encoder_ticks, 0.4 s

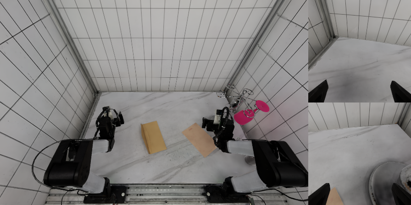R joints -2 90 25 41 2 4, 395 -322 91, 90 -6 -43, -9 -100 -4, 94. L joints 0 91 26 48 -10 -5, 414 328 128, 94 15 -29, 18 -98 5, 94. Camera -51 59 800, 65 0 -76, -1 -100 0
2027,3073,2327,2517,2071,2089,94,2045,3083,2346,2595,1934,1987,94

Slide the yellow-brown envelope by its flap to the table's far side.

2046,2995,2324,2354,2052,2011,57,1994,2984,2344,2313,1893,1876,72
